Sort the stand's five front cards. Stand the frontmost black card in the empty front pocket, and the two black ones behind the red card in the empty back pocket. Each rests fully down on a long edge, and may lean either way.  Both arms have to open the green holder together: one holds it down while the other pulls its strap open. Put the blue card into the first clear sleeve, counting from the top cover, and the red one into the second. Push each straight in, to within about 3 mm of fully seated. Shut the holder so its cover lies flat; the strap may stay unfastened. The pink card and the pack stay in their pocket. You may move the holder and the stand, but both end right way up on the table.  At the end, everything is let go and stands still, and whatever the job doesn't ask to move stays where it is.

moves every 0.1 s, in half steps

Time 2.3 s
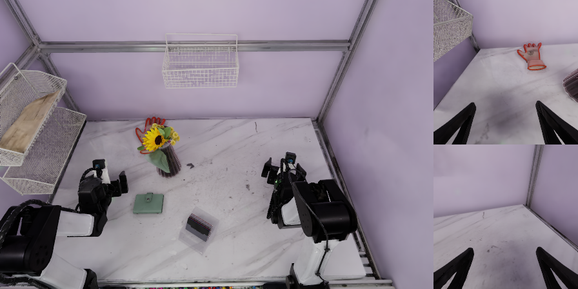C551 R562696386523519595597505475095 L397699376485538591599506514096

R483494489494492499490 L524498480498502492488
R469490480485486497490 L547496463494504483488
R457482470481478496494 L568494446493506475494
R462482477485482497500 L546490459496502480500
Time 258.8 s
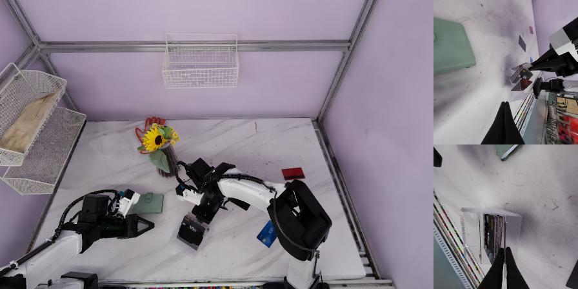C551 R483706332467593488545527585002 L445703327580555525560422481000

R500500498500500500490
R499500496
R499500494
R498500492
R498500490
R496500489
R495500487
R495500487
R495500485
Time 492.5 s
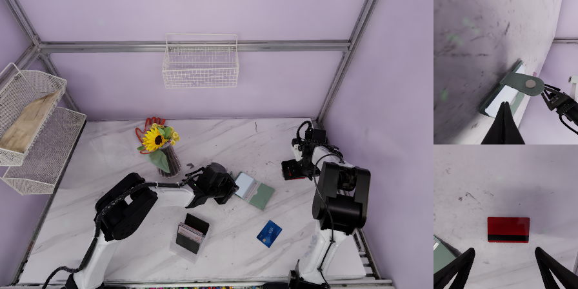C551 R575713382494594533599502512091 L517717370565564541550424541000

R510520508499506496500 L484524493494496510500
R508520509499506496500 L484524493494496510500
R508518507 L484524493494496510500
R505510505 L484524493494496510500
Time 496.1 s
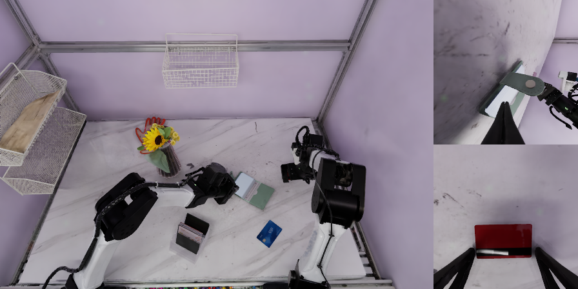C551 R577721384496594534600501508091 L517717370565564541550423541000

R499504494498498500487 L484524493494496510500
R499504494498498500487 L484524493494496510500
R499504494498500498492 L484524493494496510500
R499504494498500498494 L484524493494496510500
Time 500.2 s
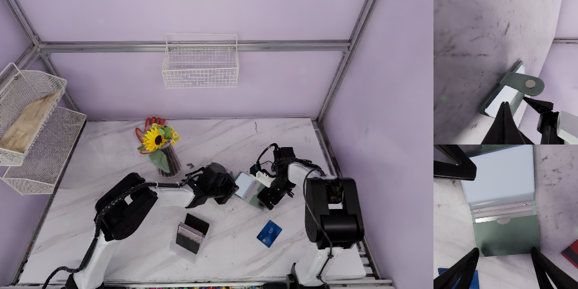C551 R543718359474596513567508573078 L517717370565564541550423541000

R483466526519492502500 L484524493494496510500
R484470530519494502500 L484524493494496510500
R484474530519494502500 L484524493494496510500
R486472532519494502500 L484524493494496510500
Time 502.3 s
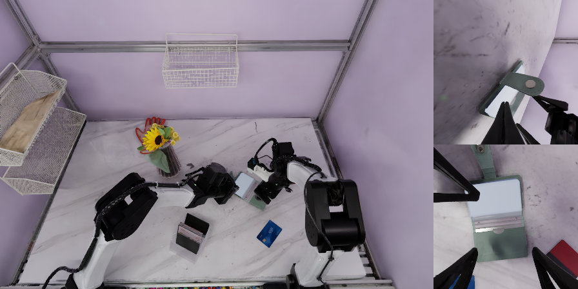C551 R542712366473593524568501574084 L517717370565564541550423541000

R573504525484548493507 L484524493494496510500
R579520516478552493509 L484524493494496510500
R580528509474554491505 L484524493494496510500
R577532508474554491500 L484524493494496510500
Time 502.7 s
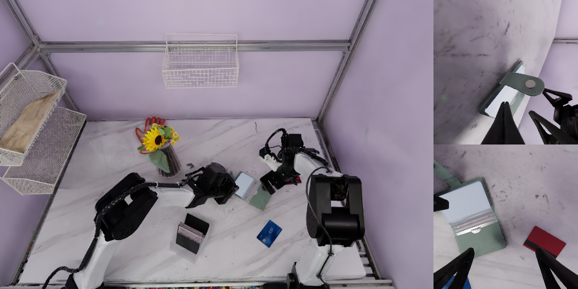C551 R551710372480594526582502557093 L517717370565564541550423541000

R578534510476554491500 L484524493494496510500
R577540508476554493500 L484524493494496510500
R573542505478550493500 L484524493494496510500
R559540499480542492500 L484524493494496510500
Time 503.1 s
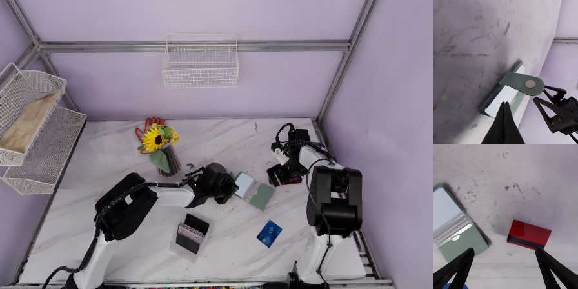C551 R561711377488596524593503537093 L517717370565564541550423541000

R551538497480536494500 L484524493494496510500
R546536496482532494500 L484524493494496510500
R544536497483530496500 L484524493494496510500
R541534491485526495500 L484524493494496510500
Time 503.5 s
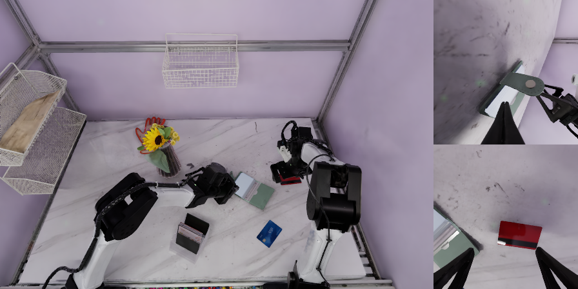C551 R565713379492597523597502525093 L517717370565564541550423541000

R539534490485524495500 L484524493494496510500
R532532487485518495500 L484524493494496510500
R532532489485518495500 L484524493494496510500
R533534491485518495500 L484524493494496510500
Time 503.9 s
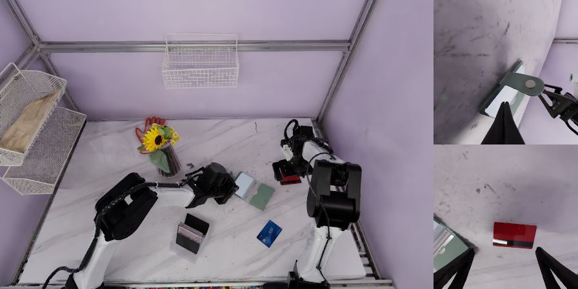C551 R567713380494597522598502519093 L517717370565564541550423541000

R535534490485518495500 L484524493494496510500
R530534487487516495500 L484524493494496510500
R525532482487512497500 L484524493494496510500
R520532481487510497500 L484524493494496510500
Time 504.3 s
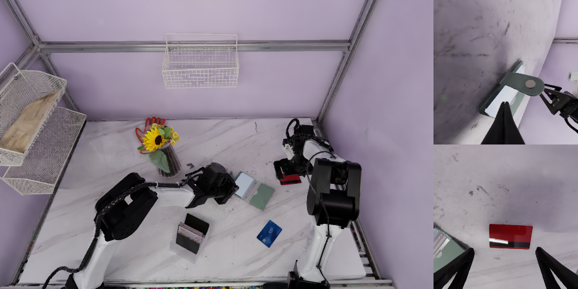C551 R569713381495598521599502516093 L517717370565564541550423541000

R519532482487510497500 L484524493494496510500
R519532482487510497500 L484524493494496510500
R519532482487508497500 L484524493494496510500
R517528484489506498500 L484524493494496510500
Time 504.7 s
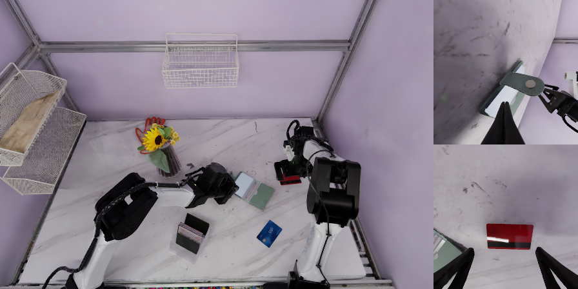C551 R570716379495598518599502513093 L517717370565564541550423541000

R512516489493504497500 L484524493494496510500
R505506495 L484524493494496510500
L484524493494496510500
L484524493494496510500
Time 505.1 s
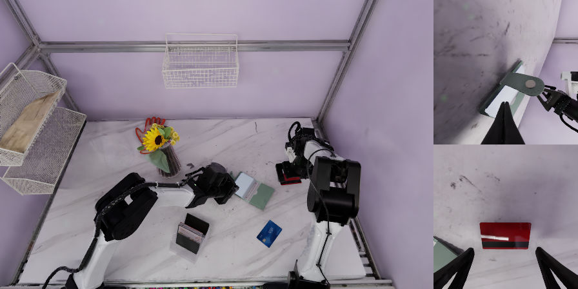C551 R571717379497599517599501511093 L517717370565564541550423541000

R498502498 L484524493494496510500
R496502499 L484524493494496510500
R496502499 L484524493494496510500
R498502498 L484524493494496510500
L484524493494496510500
L484524493494496510500
L484524493494496510500
L484524493494496510500
R499508496 L484524493494496510500
R501514494498502500500 L484524493494496510500
R501518494 L484524493494496510500
R502520498502504500500 L484524493494496510500
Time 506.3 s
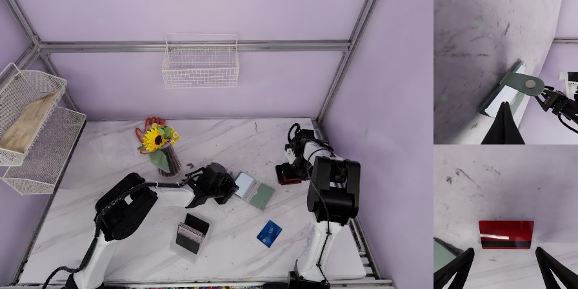C551 R571719377497599515599502511093 L517717370565564541550423541000

R502514502 L484524493494496510500
R501516504 L484524493494496510500
R502514510 L484524493494496510500
R502514508 L484524493494496510500
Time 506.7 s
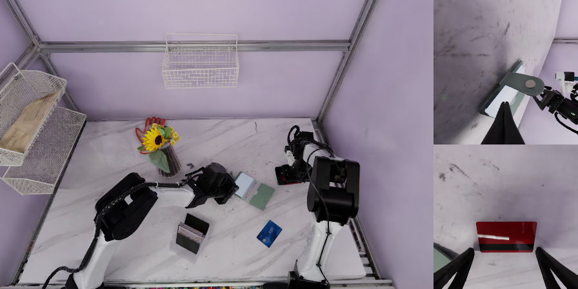C551 R571721377497599516599502510093 L517717370565564541550423541000

R503514505 L484524493494496510500
R501512504 L484524493494496510500
R501510506 L484524493494496510500
R501512504 L484524493494496510500
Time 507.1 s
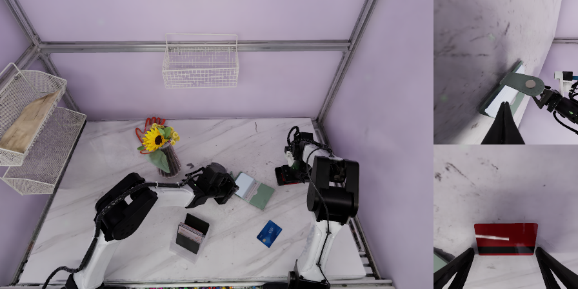C551 R571721377497599516599501510093 L517717370565564541550423541000

R501510504 L484524493494496510500
R500510502 L484524493494496510500
R500512502 L484524493494496510500
R500510502 L484524493494496510500
R500510502 L484524493494496510500
R500510502 L484524493494496510500
R500510502 L484524493494496510500
R502510502 L484524493494496510500
R500510502 L484524493494496510500
R500510502 L484524493494496510500
R500510502 L484524493494496510500
R500510502 L484524493494496510500
R500510502498500502500 L484524493494496510500
R500510502499500506500 L484524493494496510500
R502510502 L484524493494496510500
R502510502 L484524493494496510500
R502510502 L484524493494496510500
R502510502 L484524493494496510500
R502510502 L484524493494496510500
R502510502 L484524493494496510500
R502510502 L484524493494496510500
R502510502 L484524493494496510500
R502510502 L484524493494496510500
R502510502 L484524493494496510500
R502510502 L484524493494496510500
R502510502 L484524493494496510500
R502510502 L484524493494496510500
R502510502500502502500 L484524493494496510500
R502510502500502498500 L484524493494496510500
R502510502501500494500 L484524493494496510500
R502510502500500492500 L484524493494496510500
R502510502500500492500 L484524493494496510500
R504510501500502492500 L484524493494496510500
R504510501500502492500 L484524493494496510500
R504510501500502492500 L484524493494496510500
R504510501500502492500 L484524493494496510500
R504510501500500492500 L484524493494496510500
R504510501500500492500 L484524493494496510500
R504510501500500492500 L484524493494496510500
R504510501500500492500 L484524493494496510500
R504510501500500492500 L484524493494496510500
R504510501500500492500 L484524493494496510500
R504510501500502492500 L484524493494496510500
R504510501500500492500 L484524493494496510500
R504510501499500496500 L484524493494496510500
R504510501500500502500 L484524493494496510500
R504510501 L484524493494496510500
R502510502 L484524493494496510500
R500510502 L484524493494496510500
R502510502 L484524493494496510500
R502510502 L484524493494496510500
R502510502 L484524493494496510500
R502510502 L484524493494496510500
R502510502 L484524493494496510500
R502510502 L484524493494496510500
R502510502 L484524493494496510500
R502510502 L484524493494496510500
R502510502 L484524493494496510500
R502510502 L484524493494496510500
R502510502500500500485 L484524493494496510500
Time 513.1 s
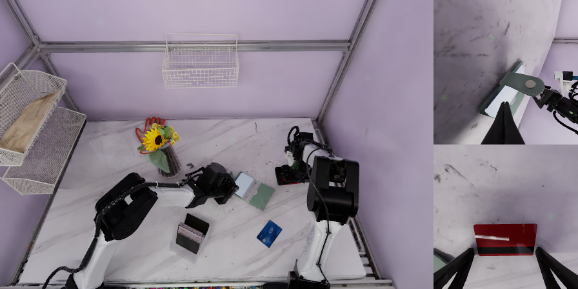C551 R571721378497599517600501509090 L517717370565564541550423541000

R502510502500500500485 L484524493494496510500
R502510500498500500492 L484524493494496510500
R502510498498500500495 L484524493494496510500
R502510498498500500495 L484524493494496510500
R502510498498500500495 L484524493494496510500
R502510498498500500505 L484524493494496510500
R502510498 L484524493494496510500
R502510498 L484524493494496510500
R502510498 L484524493494496510500
R502510498 L484524493494496510500
R502510498 L484524493494496510500
R502510498 L484524493494496510500
R502510498 L484524493494496510500
R502510498 L484524493494496510500
R502510498 L484524493494496510500
R502510498 L484524493494496510500
R502510498 L484524493494496510500
R502510498 L484524493494496510500
R502504498 L484524493494496510500
R502500498 L484524493494496510500
R502494498 L484524493494496510500
R502488498 L484524493494496510500
R502488498 L484524493494496510500
R502488498 L484524493494496510500
R502488498 L484524493494496510500
R502488498 L484524493494496510500
R502488500 L484524493494496510500
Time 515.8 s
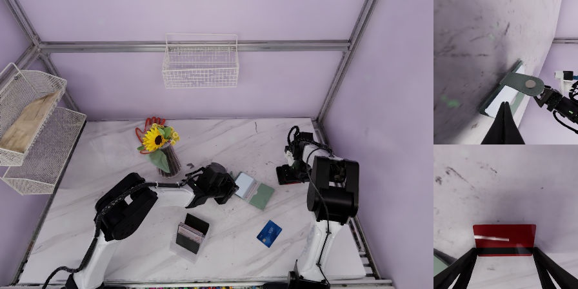C551 R571721378497599517600501509084 L517717370565564541550423541000

R502490500 L484524493494496510500
R502490502 L484524493494496510500
R503490503 L484524493494496510500
R503490505 L484524493494496510500
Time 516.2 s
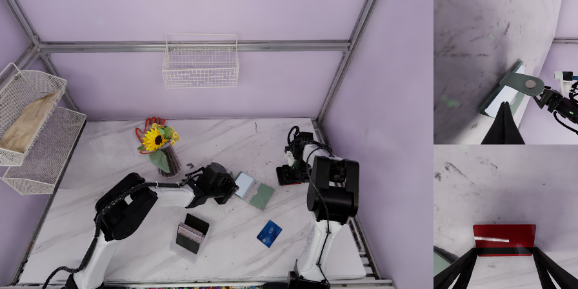C551 R571721377497599515600502509084 L517717370565564541550423541000

R504492507 L484524493494496510500
R502492508 L484524493494496510500
R502492508 L484524493494496510500
R501494506 L484524493494496510500
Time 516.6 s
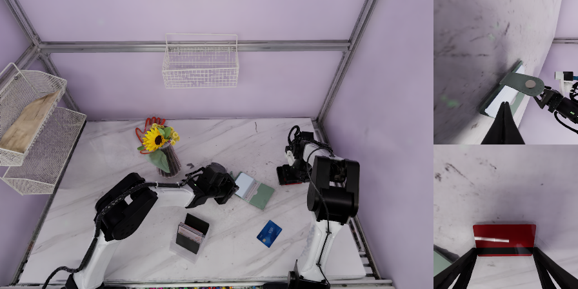C551 R572721377497599515600502509084 L517717370565564541550423541000

R499496504 L484524493494496510500
R501496504 L484524493494496510500
R501496504 L484524493494496510500
R501496504 L484524493494496510500
R501496504 L484524493494496510500
R500496502 L484524493494496510500
L484524493494496510500
L484524493494496510500
L484524493494496510500
L484524491494496510500
L484524493494496510500
L484524493494496510500
R493484497500496500500 L484524493494496510500
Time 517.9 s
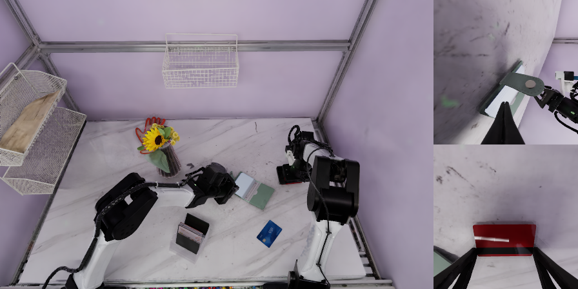C551 R572720378497599516600501509084 L517717370565564541550423541000

R489468494 L484524493494496510500
R474468485500480500500 L484524493494496510500
R458474478500468500500 L484524493494496510500
R447486471498458500500 L484524493494496510500
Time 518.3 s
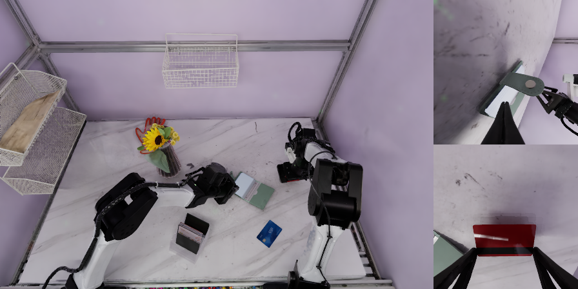C551 R570715377497598519599500516084 L517717370565564541550423541000

R432502461494450501500 L484524493494496510500
R427512456490448502500 L484524493494496510500
R429512456490448502500 L484524493494496510500
R427510454493448504500 L484524493494496510500
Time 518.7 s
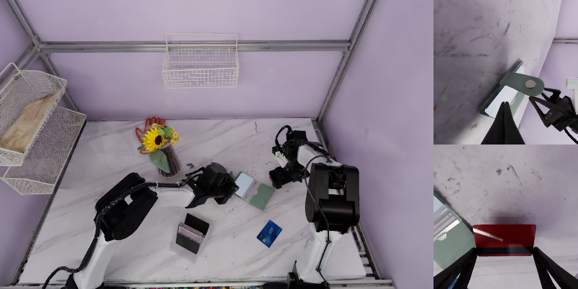C551 R562714373494598517592499538084 L517717370565564541550423541000

R423510455495448503500 L484524493494496510500
R418512454495450503500 L484524493494496510500
R420512460495452503500 L484524493494496510500
R436512469495462505500 L484524493494496510500
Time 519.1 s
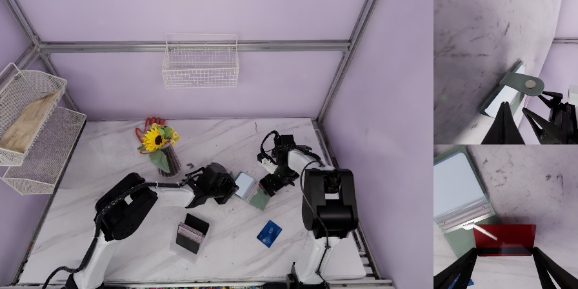C551 R551715368491599514581499558084 L517717370565564541550423541000

R447512475495468505500 L484524493494496510500
R456512475495474503500 L484524491494496510500
R455512473497474503500 L484524493494496510500
R455512473497476503500 L484524493494496510500
